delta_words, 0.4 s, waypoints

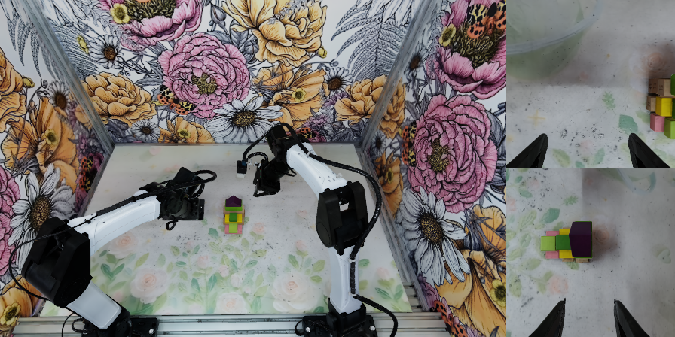R 16 734 534, -50 87 3, 0 -3 100, 48. L -212 776 467, -1 91 41, 100 0 1, 78. Camera 884, 0 76 65, 100 0 0

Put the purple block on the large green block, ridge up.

R right 17 up 22 near 11 tipnear 1 ccw 1 tipleft 1 open 1 L right 0 open 1
